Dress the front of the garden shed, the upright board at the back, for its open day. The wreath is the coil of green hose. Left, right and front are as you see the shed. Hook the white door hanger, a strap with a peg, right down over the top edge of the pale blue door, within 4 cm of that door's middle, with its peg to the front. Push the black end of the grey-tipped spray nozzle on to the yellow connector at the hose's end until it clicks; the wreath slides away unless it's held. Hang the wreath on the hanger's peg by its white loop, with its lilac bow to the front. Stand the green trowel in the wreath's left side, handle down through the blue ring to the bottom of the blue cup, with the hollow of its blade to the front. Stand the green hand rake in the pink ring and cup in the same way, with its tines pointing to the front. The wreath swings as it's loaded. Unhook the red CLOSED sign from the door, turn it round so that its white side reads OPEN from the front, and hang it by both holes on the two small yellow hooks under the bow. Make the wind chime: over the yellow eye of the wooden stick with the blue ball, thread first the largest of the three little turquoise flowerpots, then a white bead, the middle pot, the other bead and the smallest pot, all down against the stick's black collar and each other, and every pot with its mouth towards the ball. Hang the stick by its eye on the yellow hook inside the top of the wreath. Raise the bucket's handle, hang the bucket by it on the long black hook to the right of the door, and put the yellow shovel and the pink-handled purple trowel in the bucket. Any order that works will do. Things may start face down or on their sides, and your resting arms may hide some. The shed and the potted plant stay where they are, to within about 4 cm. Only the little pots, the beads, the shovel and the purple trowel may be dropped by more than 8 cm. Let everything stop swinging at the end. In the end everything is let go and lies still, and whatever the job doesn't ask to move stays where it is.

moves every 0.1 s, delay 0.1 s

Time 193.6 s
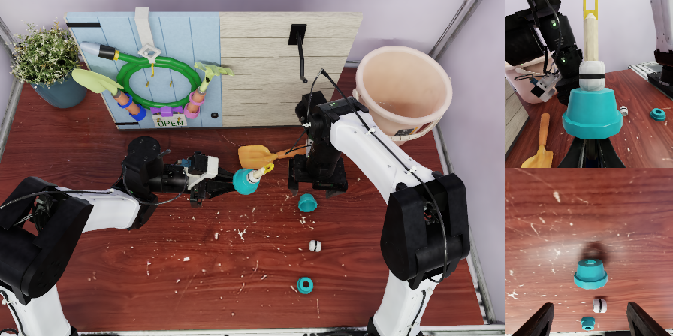C563 R544694335500599483600499493068 L505672332600504496495514401011

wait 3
R501512500500499499500
R501521499
R502524498500498500500
R501526497
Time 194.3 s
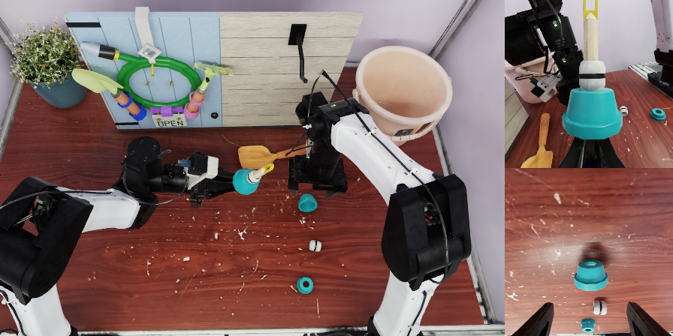C563 R544696334500599483600499494068 L505672332600504496495514401011

R499524499
R499523499
R499520499
R499519498
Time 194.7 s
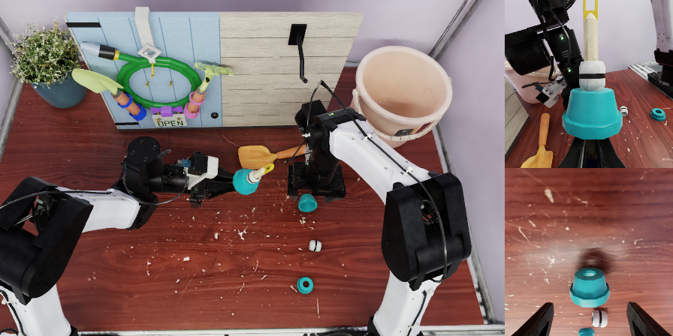C563 R544700334499599485600500495068 L505672332600504496495514401011

R498518498
R499520497
R499519496
R499520495497499499500
